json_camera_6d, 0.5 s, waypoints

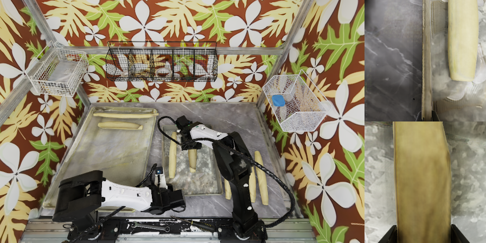R 54 134 983, 11 37 92, 99 -9 -8, 47. L -90 301 847, -2 -7 100, 100 -9 1, 9. Camera 881, 0 -63 -78
{"right": {"position": [0.054, 0.134, 0.983], "rotation": [-0.055, -0.926, 0.373, 0.993, -0.091, -0.080], "gripper": 0.047}, "left": {"position": [-0.090, 0.301, 0.847], "rotation": [-0.089, -0.994, -0.067, 0.996, -0.090, 0.013], "gripper": 0.009}}

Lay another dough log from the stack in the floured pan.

{"right": {"position": [-0.048, 0.159, 0.982], "rotation": [-0.055, -0.890, 0.453, 0.995, -0.087, -0.050], "gripper": 0.001}, "left": {"position": [-0.098, 0.304, 0.849], "rotation": [-0.073, -0.996, -0.055, 0.996, -0.075, 0.046], "gripper": 0.000}}
